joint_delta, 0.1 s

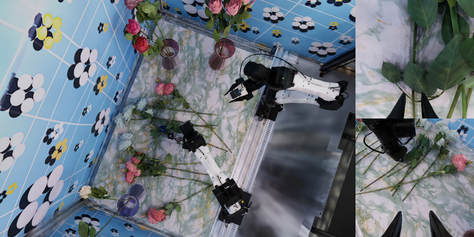R joints 5 55 57 -52 -32 -34, 242 -193 234, 49 58 -65, 77 -64 1, 36. L joints -38 121 90 -52 -7 -48, 348 56 27, 17 2 -99, 17 -98 1, 20. Camera 405 40 1210, 2 -6 -100, -93 -36 0

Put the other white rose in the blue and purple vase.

R500500500500500500501 L502510493516502513499
